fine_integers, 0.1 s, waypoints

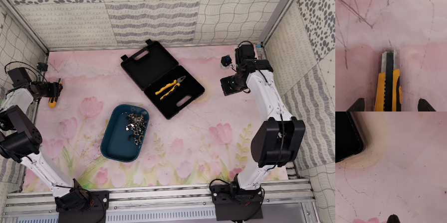R 403 -300 138, 24 7 -97, 25 -97 -1, 0. L 507 483 38, 60 -8 -80, -13 -99 1, 57. Camera -8 -29 924, 38 -2 -92, -5 -100 0
40328,-30013,13780,-30513,-3928,-3844,0,50678,48341,3812,29270,-1794,9833,5695

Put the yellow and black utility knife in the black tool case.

40374,-30050,13837,-30515,-3968,-3909,60,51073,48753,2553,29322,-1920,10106,5805
